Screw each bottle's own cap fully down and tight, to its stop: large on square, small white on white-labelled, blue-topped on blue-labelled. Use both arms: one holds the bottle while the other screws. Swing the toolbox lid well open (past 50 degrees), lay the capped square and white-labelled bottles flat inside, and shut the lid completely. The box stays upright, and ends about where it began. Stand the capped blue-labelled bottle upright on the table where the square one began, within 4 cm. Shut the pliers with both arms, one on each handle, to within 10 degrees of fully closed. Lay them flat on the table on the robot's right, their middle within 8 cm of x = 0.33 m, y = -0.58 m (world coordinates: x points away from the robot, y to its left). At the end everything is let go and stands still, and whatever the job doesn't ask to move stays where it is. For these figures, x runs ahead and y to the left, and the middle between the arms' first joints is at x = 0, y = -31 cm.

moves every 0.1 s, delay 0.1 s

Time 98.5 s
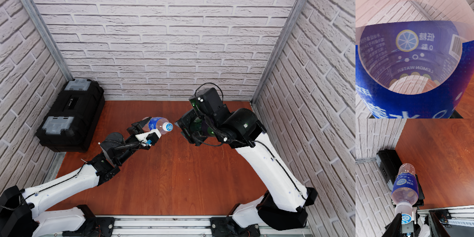C551 R506625345451571551552570451037 L480648364562502578551575457060

R524515505499497493500 L491539508491495498490
R520516505499497493500 L491539508491495497490
R521517509499497494500 L490541508491494495490
R527521514498499493500 L488549509490493494490
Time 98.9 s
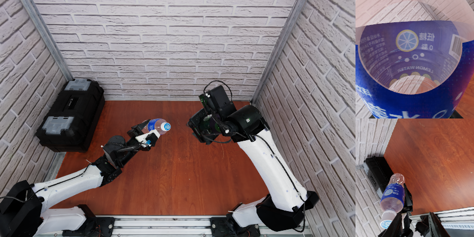C551 R516633349460579546558561445037 L479655367559501581558569457060

R520514511500499494500 L489544507490494497490
R517515510499498494500 L488540507491494496490
R519519513498498493500 L488537507492494494490
R526526518497499492500 L487546508491493493490
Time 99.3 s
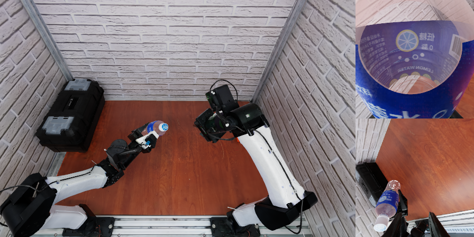C551 R523639353466583544560555442037 L477663369556501583564563456060

R519520514498499493500 L488543506491494497490
R518519513499497493500 L488538505491494496490
R520518515499497493500 L488533504492494494490
R526524519498498492500 L488541505491493493490
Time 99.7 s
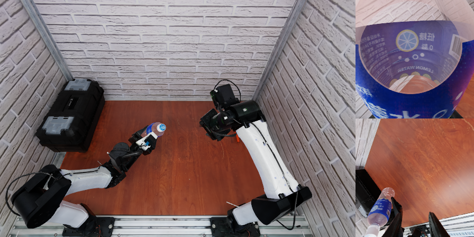C551 R530646357472588540562548438037 L476669371553502585569557456060

R519518515499498493500 L489541503491494496490
R517519515500497493500 L489538502491494496490
R520519517501496493500 L489533501492493494490
R526524522501496491500 L489538501491492493490
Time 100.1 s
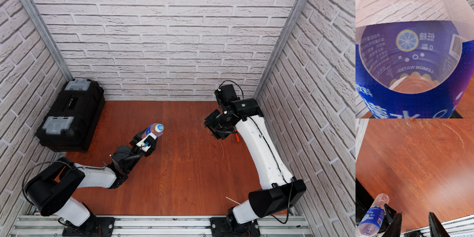C551 R537654362479592534565539435037 L475676373548501588576549457060

R521518519501497493500 L490537499491494496490
R520518519502495492500 L491534498491494496490
R523519521503494491500 L494530496492494495490
R530524524502494490500 L495534495491493494490
